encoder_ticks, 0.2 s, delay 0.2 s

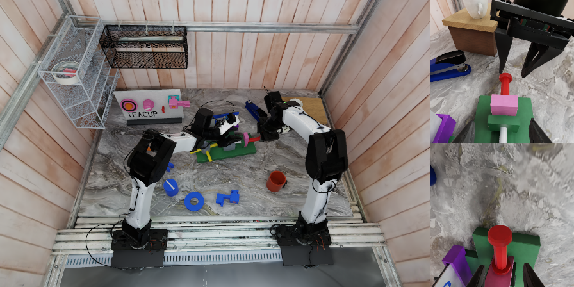R joints 13 112 88 -51 -9 92, 408 -186 83, 19 21 -96, -96 -17 -23, 38. L joints -31 121 73 21 42 19, 403 -74 109, 21 -91 -35, -97 -22 -1, 51. Camera -180 50 950, 54 -3 -84, -3 -100 2
2193,3325,3048,1465,1945,3099,38,1692,3426,2877,2288,2527,2262,51

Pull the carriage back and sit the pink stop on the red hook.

2193,3325,3048,1465,1945,3099,39,1695,3469,2909,2277,2562,2277,50
